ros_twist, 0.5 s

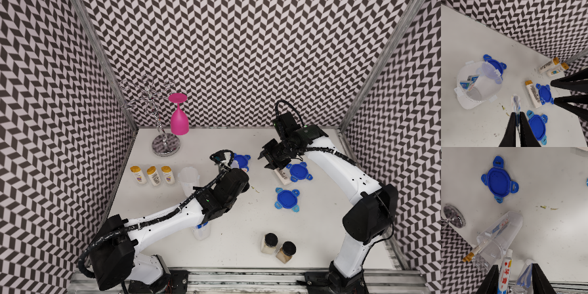R 372 -73 204, 23 41 -88, -66 -60 -45, 33. L 318 29 213, 84 -28 -46, 2 -84 54, 5. Camera -112 75 887, 63 2 -78, 1 -100 -2

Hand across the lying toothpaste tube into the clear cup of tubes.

right_twist: {linear: {x: 0.065, y: -0.085, z: -0.116}, angular: {x: -0.59, y: -0.14, z: 0.99}}
right_gripper: {position: 0.056}
left_twist: {linear: {x: 0.081, y: 0.026, z: 0.131}, angular: {x: 0.78, y: 0.63, z: -0.23}}
left_gripper: {position: 0.001}
